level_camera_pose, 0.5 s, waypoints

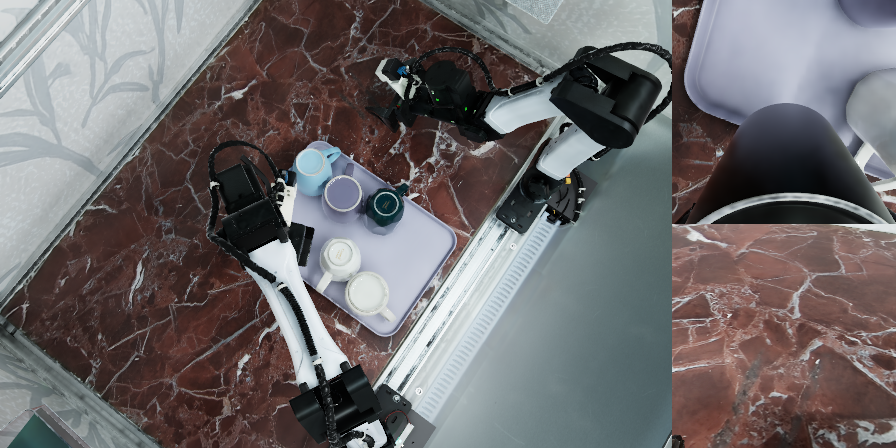R 88 974 485, -75 47 46, 47 -9 88, 94. L -109 882 148, 3 100 9, 98 -1 -21, 80. Camera 1040, -1 98 20, 100 1 0
R522744371425547546547491588094 L473721287503600509598499479080

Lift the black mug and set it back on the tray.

L473730299505598518598499479065
